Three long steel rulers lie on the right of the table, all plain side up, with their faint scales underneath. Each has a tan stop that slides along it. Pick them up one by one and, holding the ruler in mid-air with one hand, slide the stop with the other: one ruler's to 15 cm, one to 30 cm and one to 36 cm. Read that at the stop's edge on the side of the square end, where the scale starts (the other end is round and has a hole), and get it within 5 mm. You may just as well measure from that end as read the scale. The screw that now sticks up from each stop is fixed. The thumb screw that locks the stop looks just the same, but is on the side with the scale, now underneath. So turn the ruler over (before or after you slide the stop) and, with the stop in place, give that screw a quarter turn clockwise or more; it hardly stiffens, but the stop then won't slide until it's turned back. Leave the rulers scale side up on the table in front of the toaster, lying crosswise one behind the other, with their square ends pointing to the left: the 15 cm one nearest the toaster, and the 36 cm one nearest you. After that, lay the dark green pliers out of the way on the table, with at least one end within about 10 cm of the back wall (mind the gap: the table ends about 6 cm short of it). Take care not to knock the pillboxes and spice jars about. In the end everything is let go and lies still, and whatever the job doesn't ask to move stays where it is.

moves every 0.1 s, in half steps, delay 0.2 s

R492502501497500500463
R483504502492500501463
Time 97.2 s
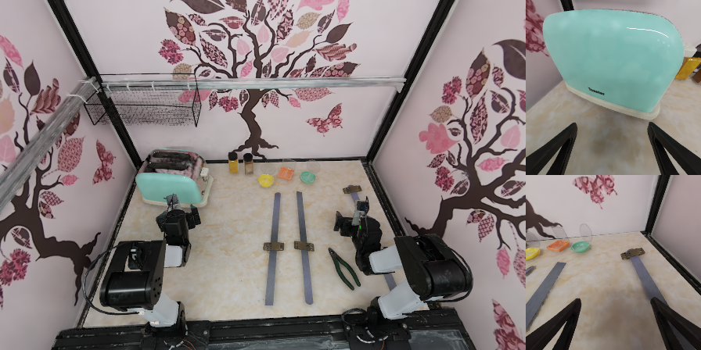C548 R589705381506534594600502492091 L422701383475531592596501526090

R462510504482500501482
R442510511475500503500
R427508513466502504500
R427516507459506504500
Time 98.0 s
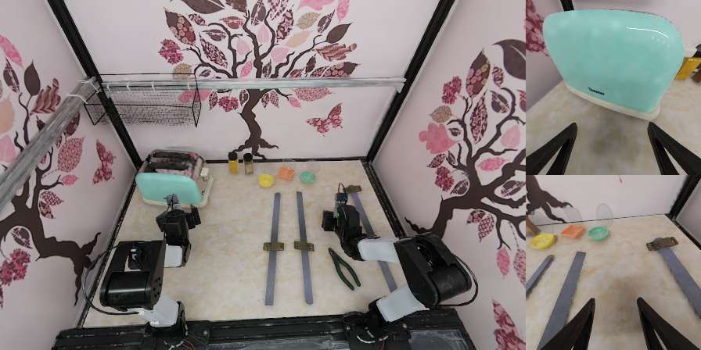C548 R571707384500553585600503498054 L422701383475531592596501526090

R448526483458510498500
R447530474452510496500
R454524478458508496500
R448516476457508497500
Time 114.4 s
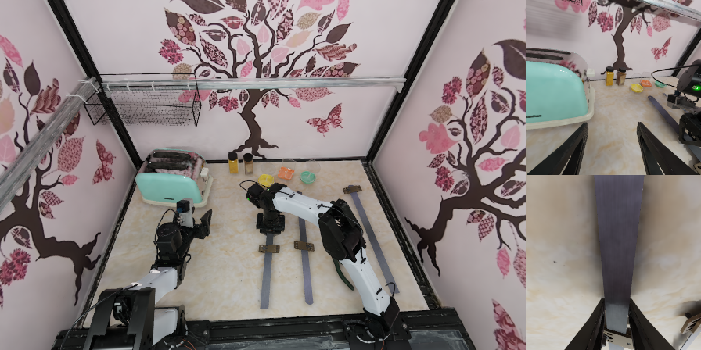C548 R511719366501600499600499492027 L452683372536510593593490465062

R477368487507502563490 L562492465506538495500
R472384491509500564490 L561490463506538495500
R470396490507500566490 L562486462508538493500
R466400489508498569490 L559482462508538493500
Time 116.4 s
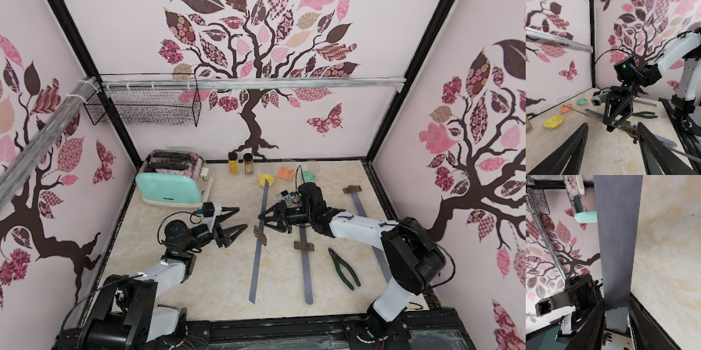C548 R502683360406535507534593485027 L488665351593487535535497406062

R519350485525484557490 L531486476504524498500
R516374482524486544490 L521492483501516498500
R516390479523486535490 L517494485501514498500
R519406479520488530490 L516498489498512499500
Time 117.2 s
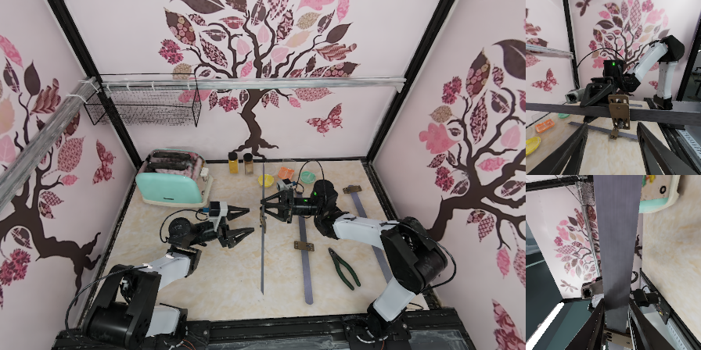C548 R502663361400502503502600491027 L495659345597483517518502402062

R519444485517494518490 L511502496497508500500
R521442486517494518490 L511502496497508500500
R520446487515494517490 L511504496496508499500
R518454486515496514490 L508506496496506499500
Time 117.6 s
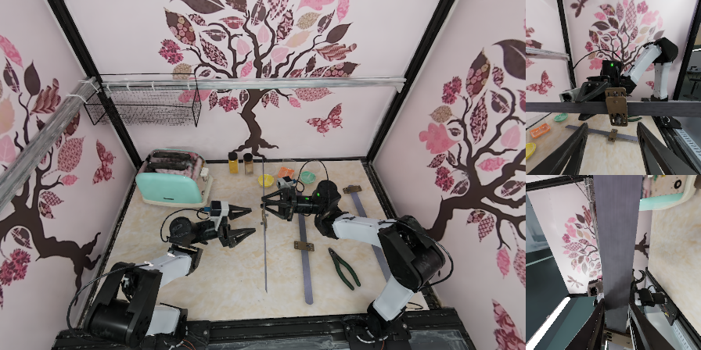C548 R503659361400496501496600491027 L496658345598483513514503401062

R517458488514496511490 L507508498
R515460487516496509490 L504508498
R515462487516496509490 L504508501
R517464488517498508490 L504510501
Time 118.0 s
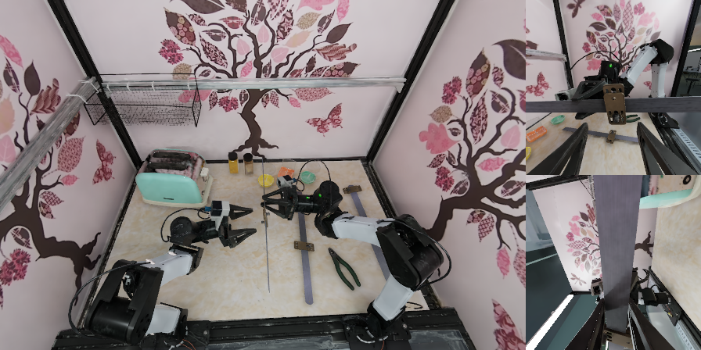C548 R503658361400493499493599491027 L497658344598482511512504401062

R514468488515498507490 L503510502
R510474490511500506490 L503508502
R507476488508500503490 L502506501
R504480491506500502490
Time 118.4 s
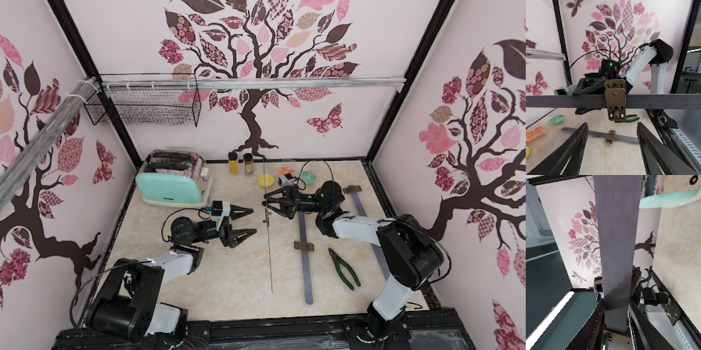C548 R504656361400491498491599495027 L497658344598482510511503401062

R504486495
hold
R499506504
R499506504
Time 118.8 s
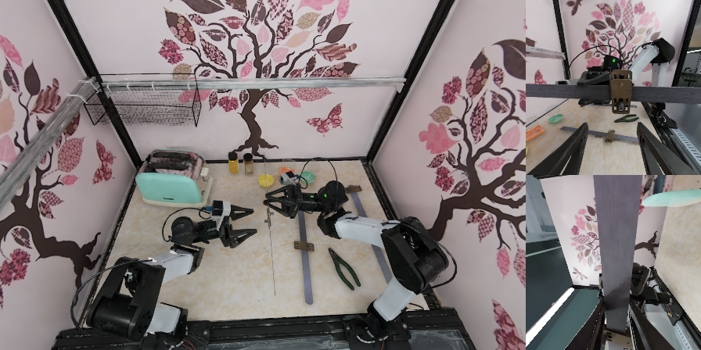C548 R505653359401489497489599498027 L497659344598482510511502401062

R499506504
R499506504
R499504504
R498504503
hold
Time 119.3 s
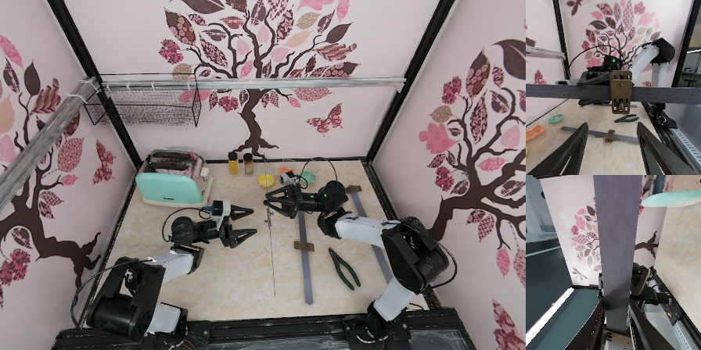C548 R505653359401489497489599498027 L497659344598482510511502401062

hold
hold
hold
L511500499500504500500
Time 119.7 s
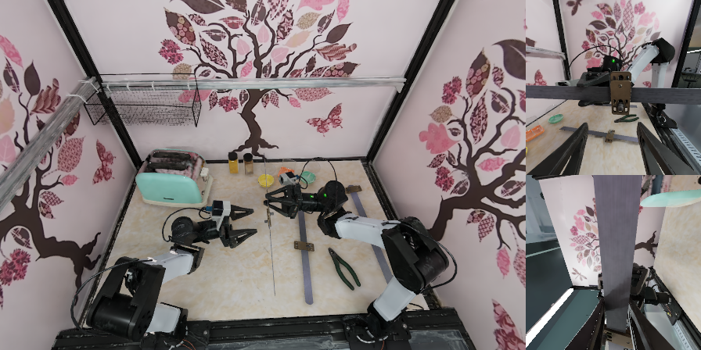C548 R505653359401490497490599498027 L497659344598482510511502401062

L521502499500510500500
L534500498502514501500
L537494501503514500500
L534488498506514499500
L523490500506510499500
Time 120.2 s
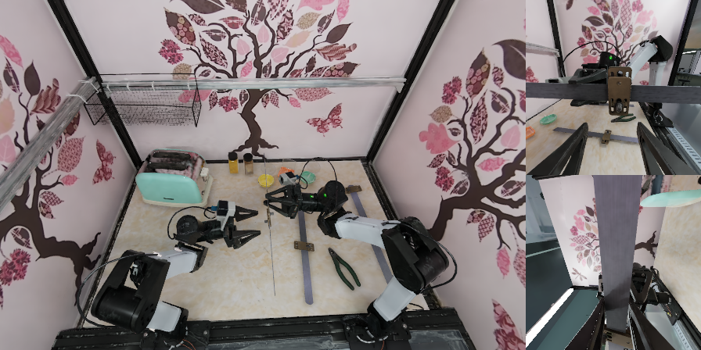C548 R505653359401490497490599498027 L502660344598483504504500400062

L517492501504506501500
L517490498
L520490497
L519492502
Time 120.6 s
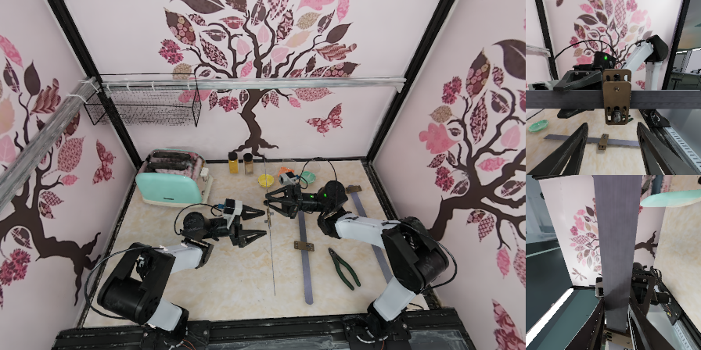C548 R505653359401490497490599498027 L505660343599483500500501400062

L515492504
L512490504504494498500
L506490505504494498500
L502490507504494498500
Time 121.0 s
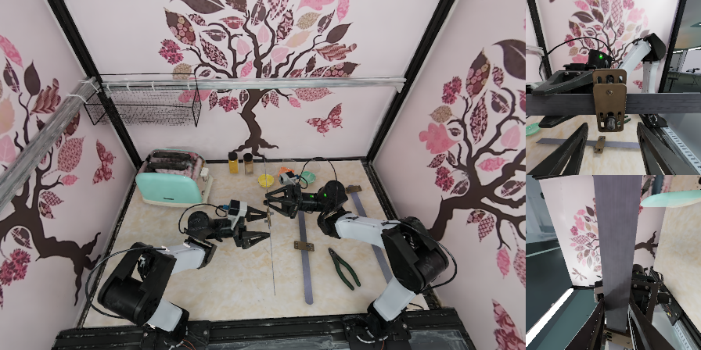C548 R505653359401490497490599498027 L508660342599484497497500400062

L500490507504496498500
L501490506
L499490504
L499490504
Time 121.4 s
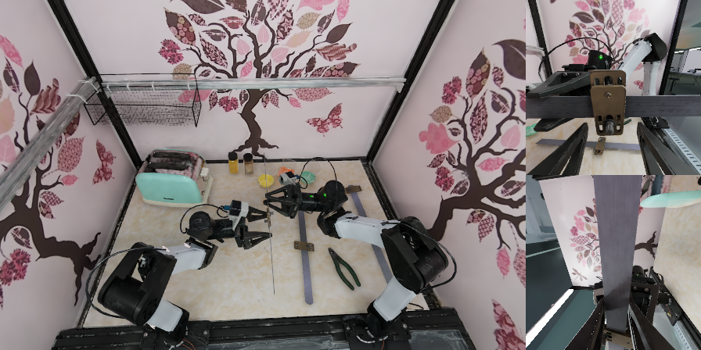C548 R505653359401490498490599498027 L509660342599483498498501400062

L499490504
L499492504
L500492503
L499496502
hold
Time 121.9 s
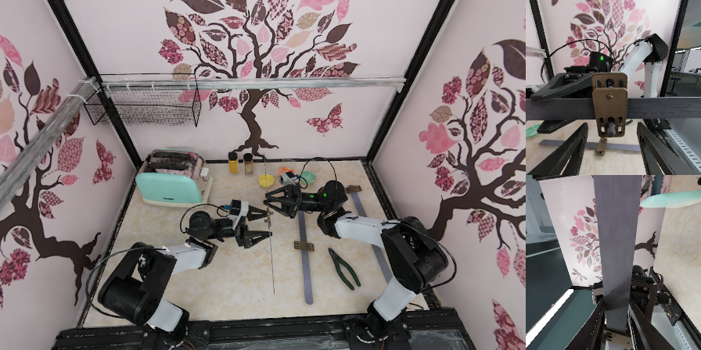C548 R505653360401490498490599498027 L509659342599483499499502400062

L498498499500500500460
L498498499500500500460
L500500500500500500479
L500500500500500500491
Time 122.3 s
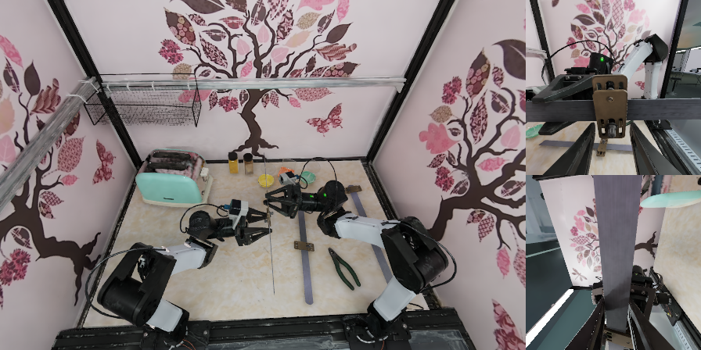C548 R505653360401490498490599498027 L509659342599483499499502400037

L501500498500500500491
L500500500500500500491
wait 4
L500500493
L500500487
L499500474
L501502466
L501504466
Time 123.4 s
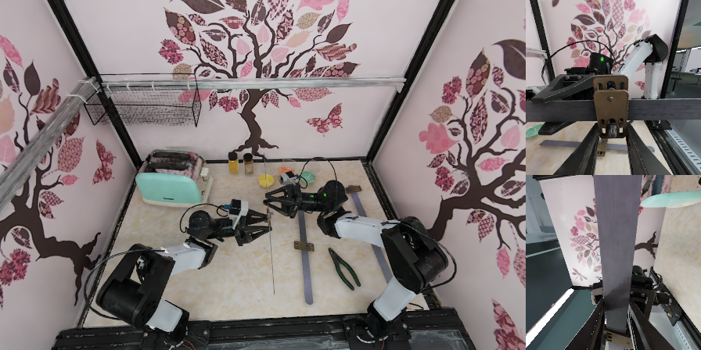C548 R505653359401489498490599498027 L509659342599483499500502400032

L501504468
L501504473
L501504473
L501504473
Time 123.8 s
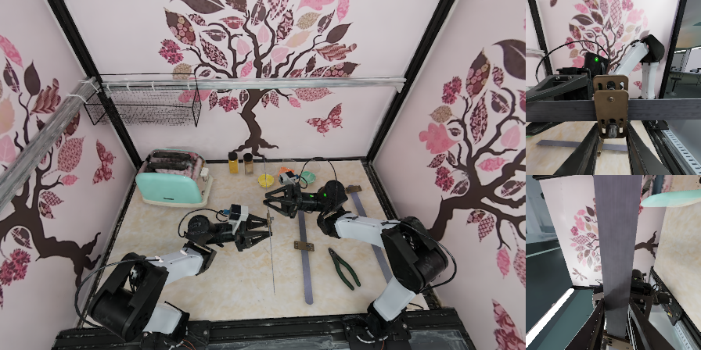C548 R505653359401489497490599498027 L509659337599483500500502400032

L500504477
L500504477
L501504478
L502504481
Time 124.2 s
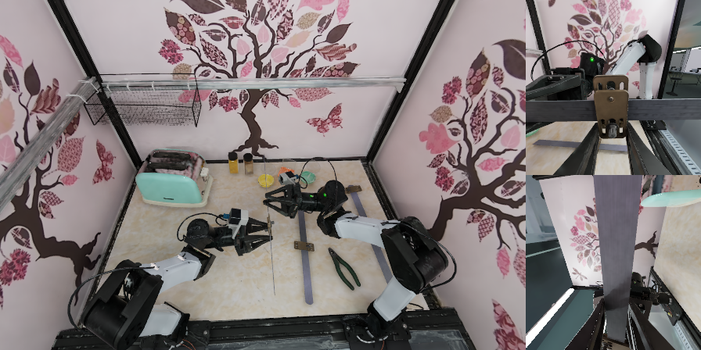C548 R505653359401489497490599498027 L509658335599483500500502400032

L500504487
L500504490
L499504492
L499504492
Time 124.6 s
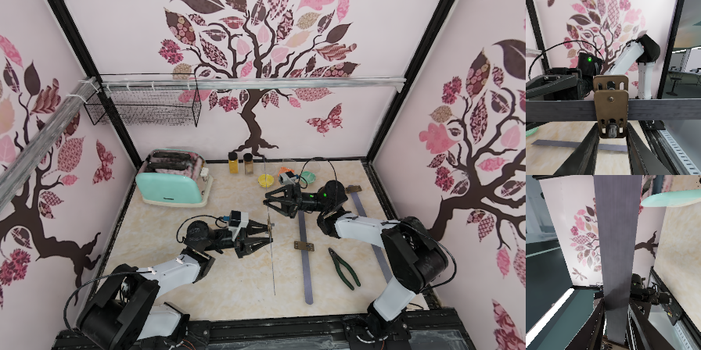C548 R505653359401489497490599498027 L509658333599483500500502400032

L499504492
L500504493
L499504494
L500502497
hold
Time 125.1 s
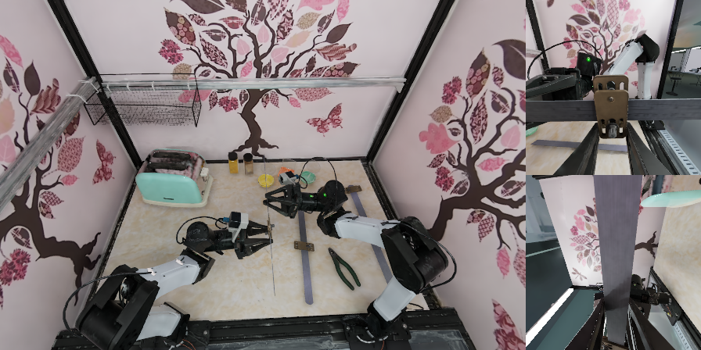C548 R505653359401490497490599498027 L509659332599483500500502400032

hold
hold
L501502498499500502519
L501502498500500500519
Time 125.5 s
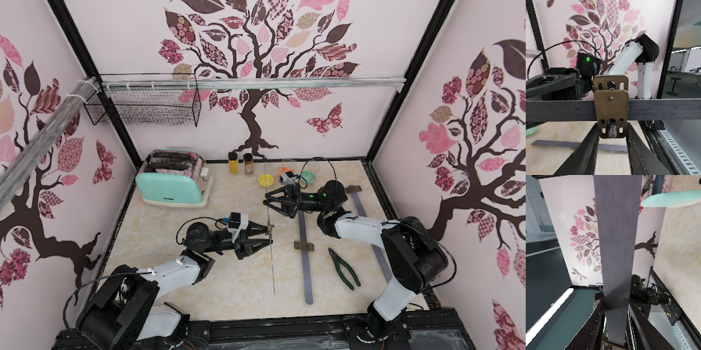C548 R505653359401490497490599498027 L509659332599483500500502400032

L500502500499500502514
hold
L500502503
hold
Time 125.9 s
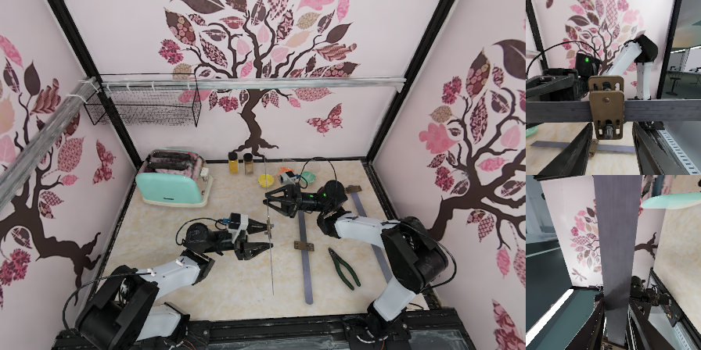C548 R505653360401489498490599498027 L509659332598483499500503400050

L496504502492500501500
L492504504487502500500
L488500503473504499500
L483496502461506498500
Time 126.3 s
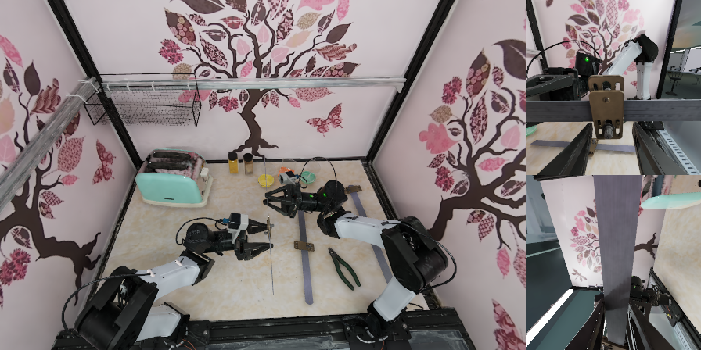C548 R505653360401489498490599498027 L509659332599483499500502400050

L485490503452506496500
L487486500447508497500
L490486500454508498500
L493488502458506498500
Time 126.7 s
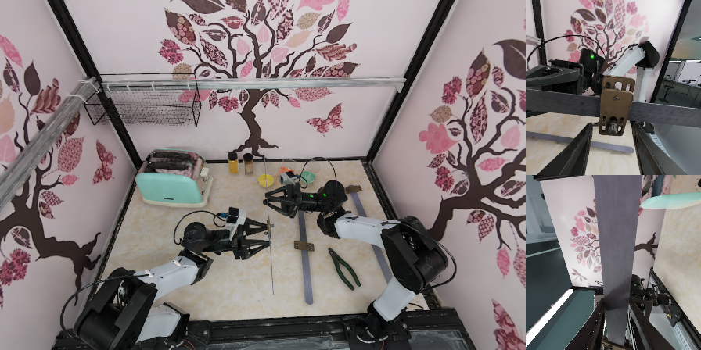C548 R505653360401490498490599498027 L508658332598482501498485401050

L496494505473504499500
L498494506483502499500
L498494506490502500500
L498494506
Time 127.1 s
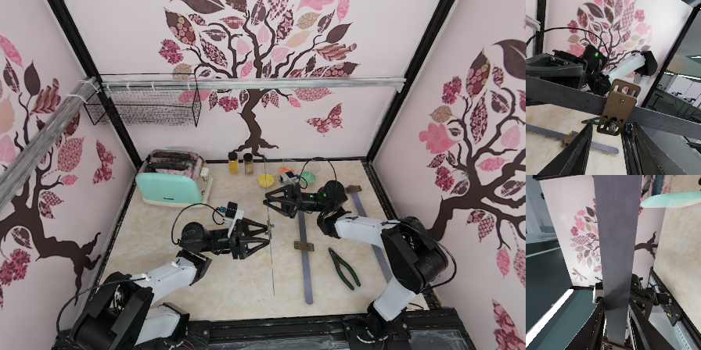C548 R505653359401490498490599498027 L507657332598481501495468405050

L498494506
L498492506
L499492504
L500494503
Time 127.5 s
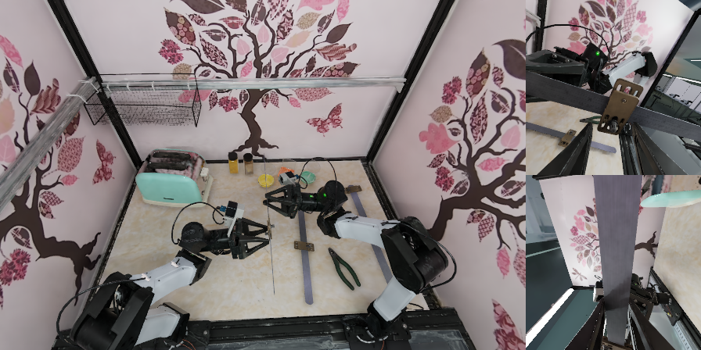C548 R505653359401490498490599498027 L507657332598481501495465407050

hold
hold
hold
L499498502500500500460
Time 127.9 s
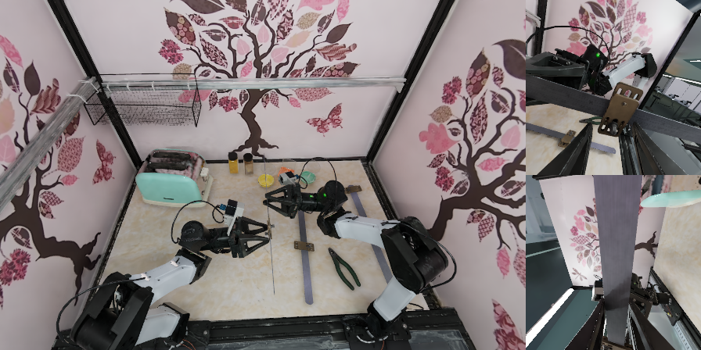C548 R505653359401490498490599498027 L507656332598481501494465407050

L497496500500500500460
L497496500500500500469
L498498499500500500489
L499498502501498498493
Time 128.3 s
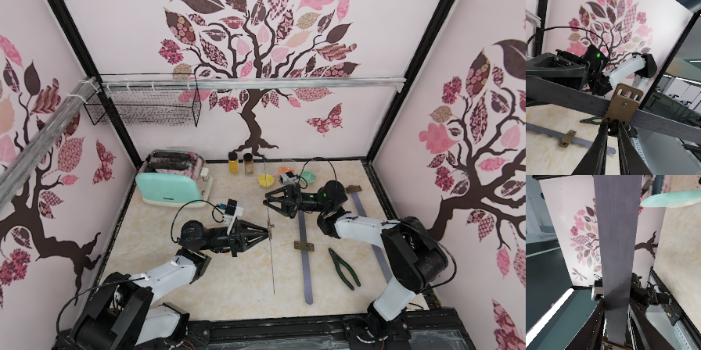C548 R505653359401490498490599498027 L506656333598481501494464407008

L499498502501498498493
L499498502501498498493
hold
L499498502530496500493
L499498502559492502493
L500498500598486504493
L500498500625484505493
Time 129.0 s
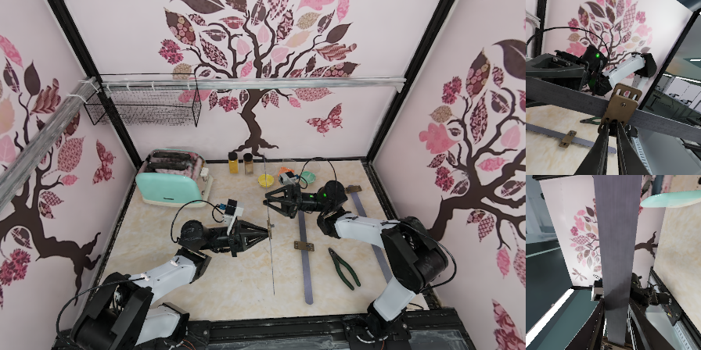C548 R505653359401490498490599498027 L506656333598482501495469405008

L499498502644482507493
L499498502652480505493
L499498502656480506493
L500498500658480507493
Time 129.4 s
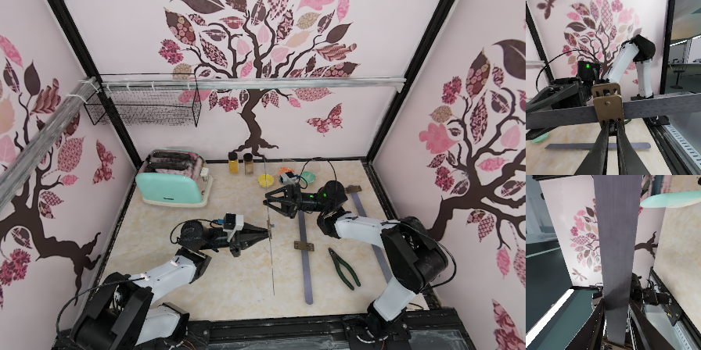C548 R505653360401490498490599498027 L506656332599485498502522403008

L500498500661480507493
L499498502661480507493
L499498502645482508493
L500498503629482506493
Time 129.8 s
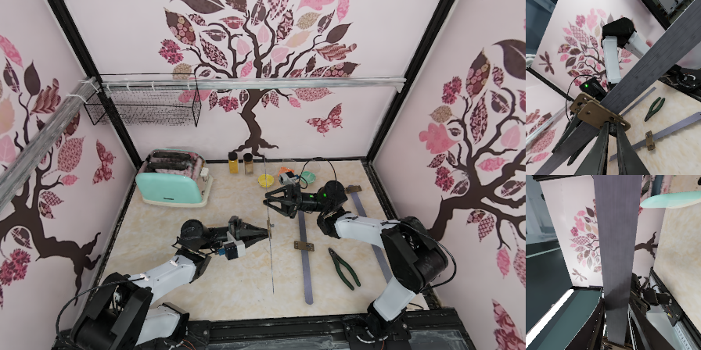C548 R505653360401490498490599498027 L506657332600491497507587452008

L500498503590488504493
L500496503554492501493
L500496503530494500493
L500496503516496499493
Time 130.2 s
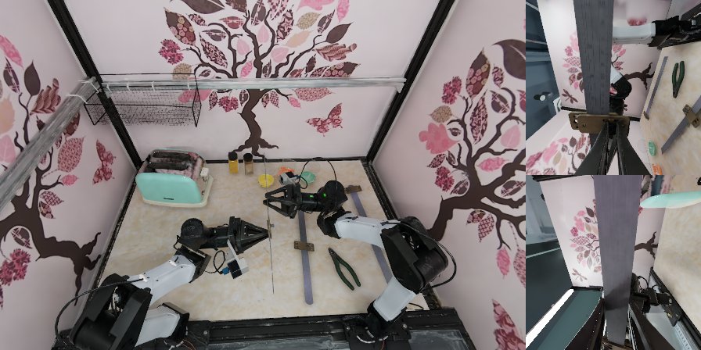C548 R505653360401490498490599497027 L506658332600494499506600497008

L500496503510498500493
L500496503506498499493
L500496503
L500496503
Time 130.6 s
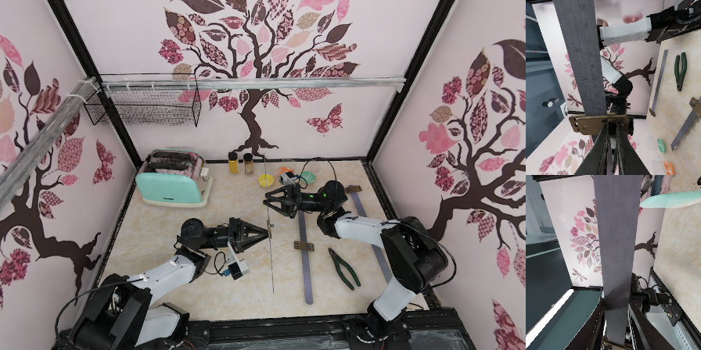C548 R505653360401490498490599497027 L506658333600494499506600507008

L499496502
L499496502
L499496502
L500496503
L499496502
L499496502
L499496502
L499496502
hold
L499496502
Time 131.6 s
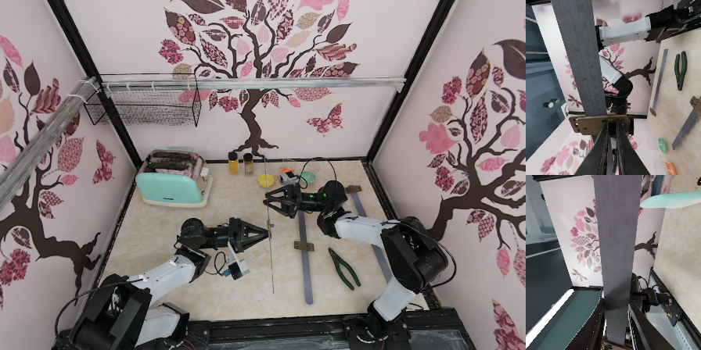C548 R505653360401490498490599498027 L506658333600494499506600507008

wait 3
L499498502500498500540
L499498502500498500540
L501502498500500500540
L505518494495504504520
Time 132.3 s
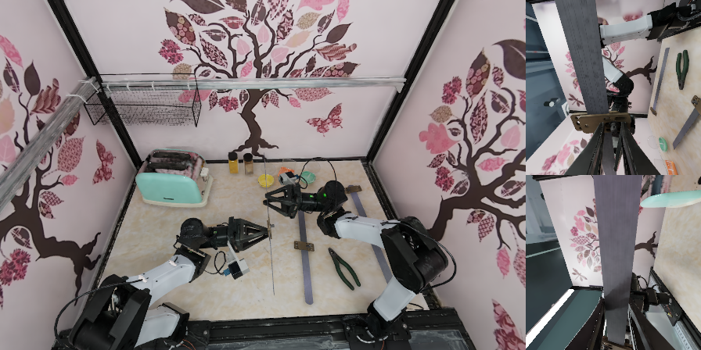C548 R505653359401490497490599498027 L506655334600492502507599509046

L505524494494506505513
L505524494494506505500
L505522494494506505500
L503518492495504504500
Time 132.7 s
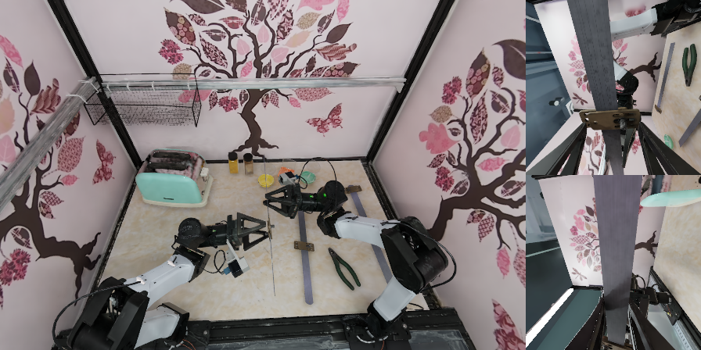C548 R505653359401490497490599498027 L506654334600492502508599510065

L502514494496504505500
L496512495
L494508495
L494504498471504498500
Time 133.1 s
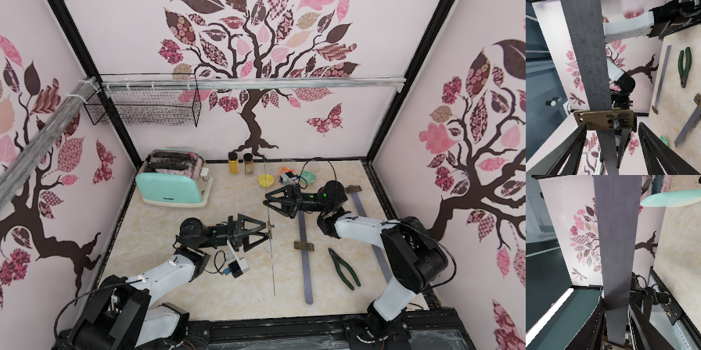C548 R505653359401490497490599498027 L506657334600494501506600507065

L494500498444508497500
L494496501406512494500
L496494502379514493500
L496494502360516492500
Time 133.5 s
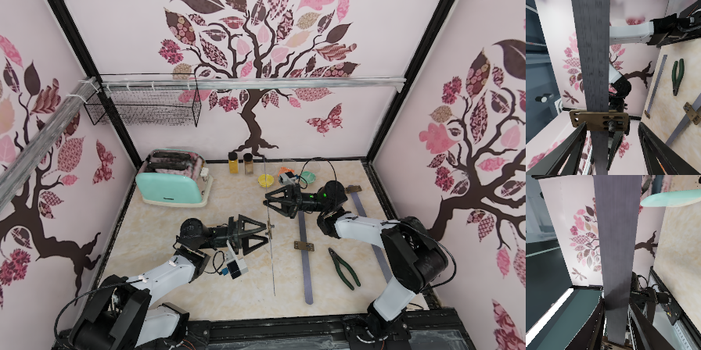C548 R505653359401490497490599498027 L506658332600494498506599491065

L496494502350516491500
L496494505348516492500
L496492505345516492500
L496492505343516491500
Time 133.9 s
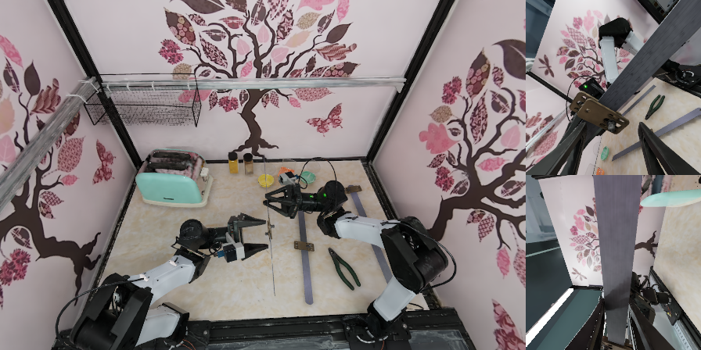C548 R505653359401490497490599498027 L506658332599489496504567426065

L498492506343516491500
L498492506343516491500
L498490506344514489500
L498490506344514489500
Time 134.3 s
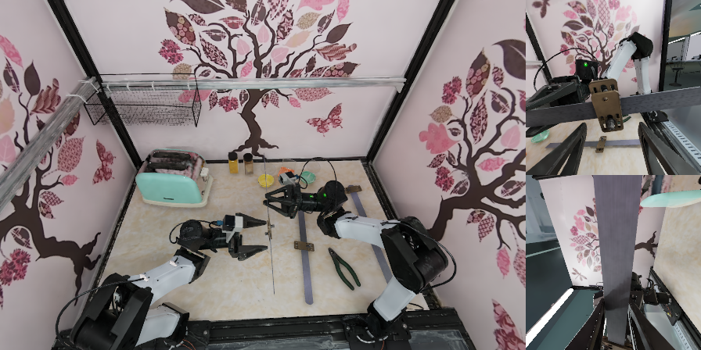C548 R505653359401490497490599498027 L506657332599485497498506400065

L496490505344514489500
L496488505344514489500
L498488503346516491500
L496486502362514490500
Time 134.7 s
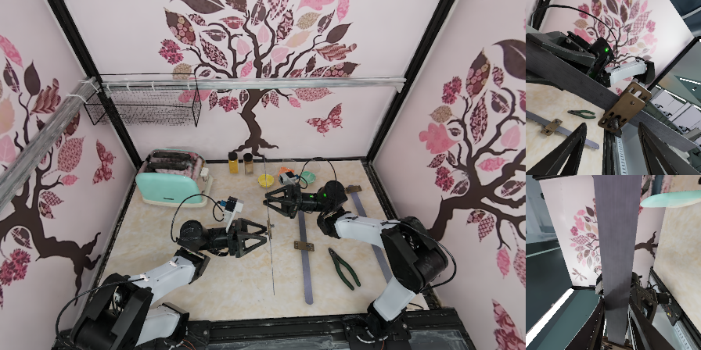C548 R505653359401490498490599498027 L505657333598482503490435425065

L496486502376512491500
L497482510418506492500
L497476518454502495500
L497468533480500500500
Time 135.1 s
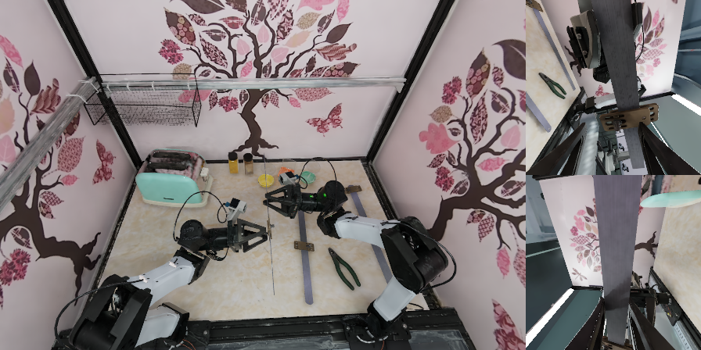C548 R505653359401490498490599498027 L505658334598484508485402490065

L496460545495498504500
L496462545
L499472534503500510500
L501480528502500514500
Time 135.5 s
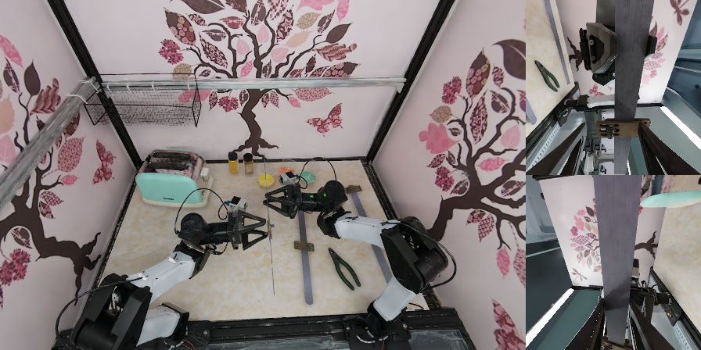C548 R505653359401490498490599498027 L505654339598485510485401499065

L502480527503500515500
L500482520506498512500
L504488511507498508500
L508488506509500504500
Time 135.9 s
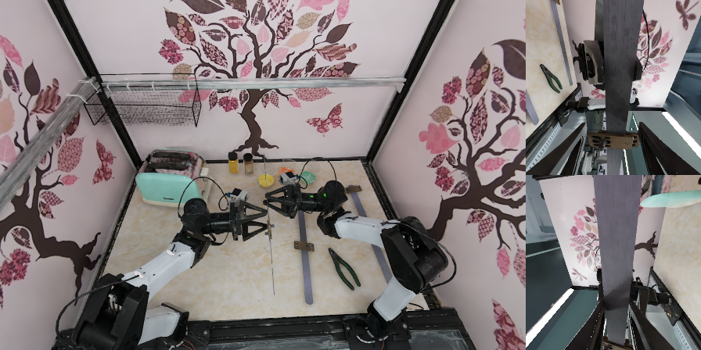C548 R505653359401490498490599498027 L506653343599493511492400503065

L512482504512500501500
L514476505514498498500
L515476504514498498500
L510478507512498497500
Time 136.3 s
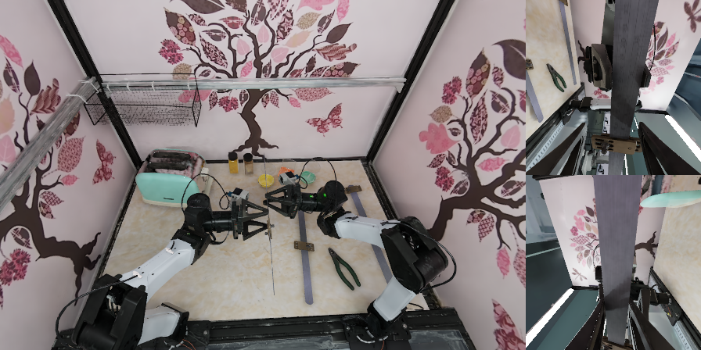C548 R505653359401490498490599498027 L507654343599496510495400504065

L506478509512498497500
L504476508512498497500
L504474508512498497500
L502472507515498497500
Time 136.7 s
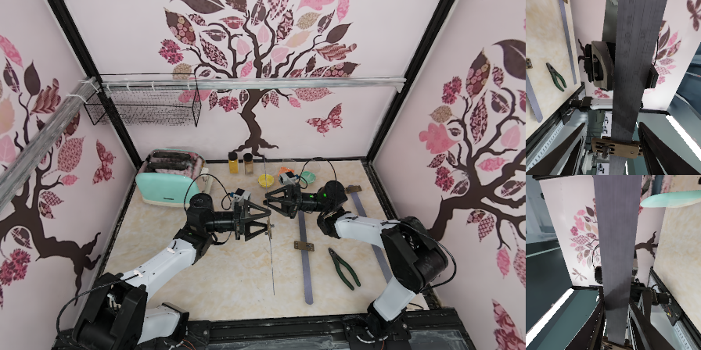C548 R505653359401490498490599498027 L508655343599496510496400505065

L502478504512498497500
L502488501508498499500
L500492500
L500494500
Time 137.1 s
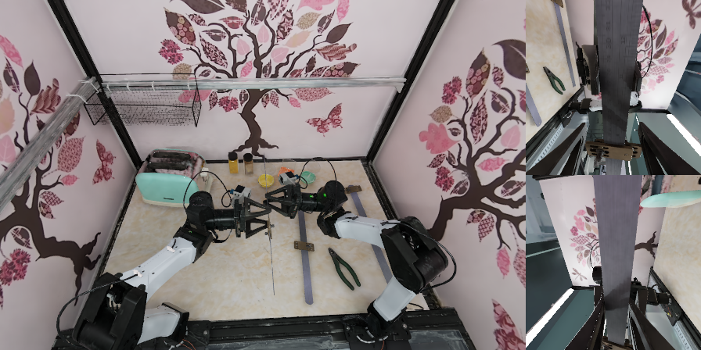C548 R505653359401490498490599498027 L508652344599495510495400501065

L498494499
L498496499
L498496499
L498496499
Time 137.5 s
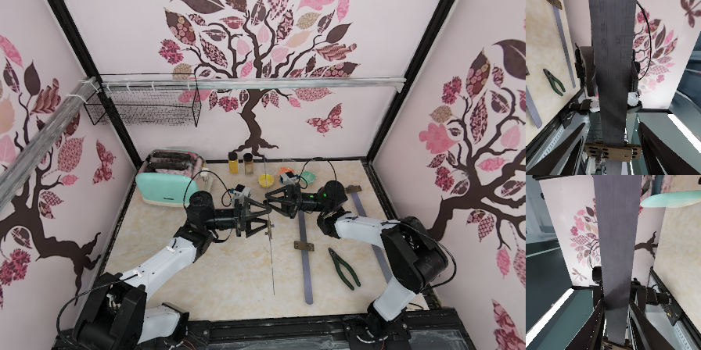C548 R505653359401490498490599498027 L508652344599495511495400499065

hold
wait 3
L500500500498500499460
L501502498498500499460
L500502500498500499460
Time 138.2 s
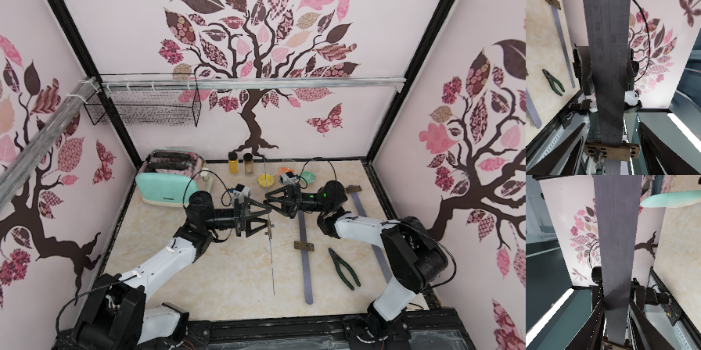C548 R505653359401490498490599498027 L508651344599494511494400498047

L500500500500500500473
L500500500500500500474
L501500498500500500474
hold
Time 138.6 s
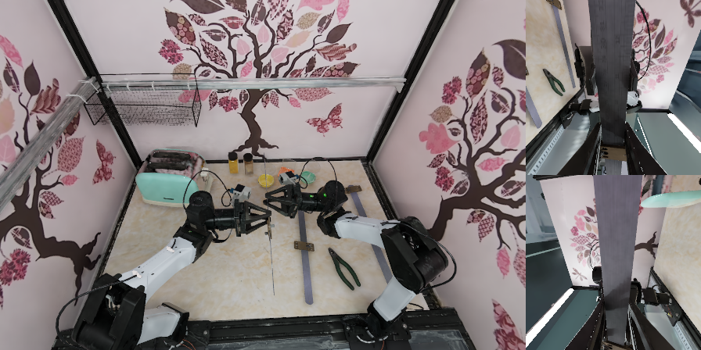C548 R505653359401489498489599498027 L508651344599495511495400499027

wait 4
R500502500500500500527
R500502500500500500527
R500502500500500500522
hold
hold
hold
